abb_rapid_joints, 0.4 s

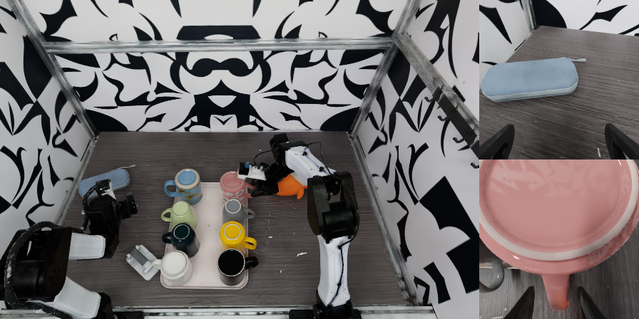R joints 13 123 96 -57 -34 -77, 406 -120 70, -2 57 -82, 100 2 -1, 45. L joints 3 91 20 46 -14 -4, 375 358 65, 87 26 -42, 27 -96 -2, 94. Camera -118 -64 897, 62 -1 -78, -1 -100 0
T_ROB_R: MoveAbsJ [12.7,122.6,96.0,-56.7,-34.0,-76.9], vmax, fine, tool0;
T_ROB_R: g_MoveTo 44.6;
T_ROB_L: MoveAbsJ [2.8,90.6,20.5,46.0,-13.6,-4.3], vmax, fine, tool0;
T_ROB_L: g_MoveTo 94.0;

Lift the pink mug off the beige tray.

T_ROB_R: MoveAbsJ [13.0,123.1,93.7,-53.5,-33.4,-75.3], vmax, fine, tool0;
T_ROB_R: g_MoveTo 44.0;
